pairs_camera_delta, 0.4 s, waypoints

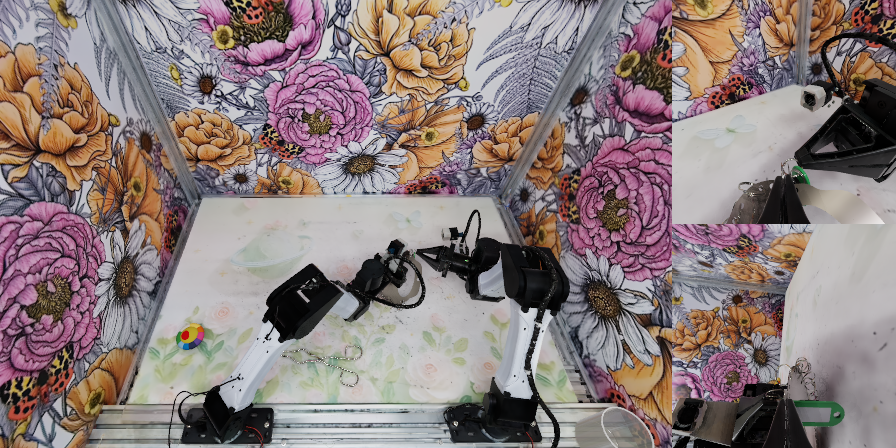R 256 87 991, -91 -26 32, 12 58 81, 1. L 206 91 975, 70 -50 51, 71 54 -46, 2. Camera 886, 0 -65 -76

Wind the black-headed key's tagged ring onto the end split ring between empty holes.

R: position x=-1 y=+0 z=-3 rotation rx=+0.7 ry=-1.1 rz=-1.1 grip=-1 | L: position x=+0 y=+1 z=+3 rotation rx=-1.0 ry=-1.2 rz=+0.2 grip=-2
